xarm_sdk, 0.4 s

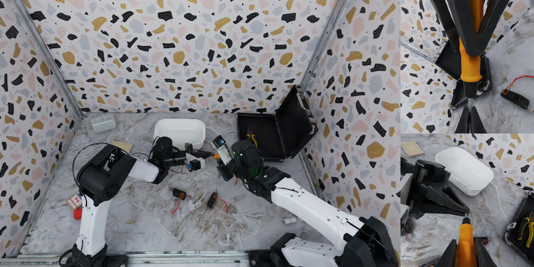R 304 -116 199, 72 39 -57, 59 -78 21, 20. L 358 -79 151, 18 -98 -4, -60 -7 -79, 5. Camera -145 -12 855, 66 -4 -75, -3 -100 3
right.set_servo_cartesian([304.4, -116.2, 199.4, 159.8, -52.4, 53.0])
right.set_gripper_position(186)
left.set_servo_cartesian([357.7, -79.3, 150.6, -93.0, -37.4, -168.1])
left.set_gripper_position(41)

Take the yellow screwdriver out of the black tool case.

right.set_servo_cartesian([302.8, -116.5, 195.0, 160.2, -51.2, 52.9])
right.set_gripper_position(325)
left.set_servo_cartesian([357.0, -79.0, 151.7, -92.5, -38.2, -169.0])
left.set_gripper_position(0)
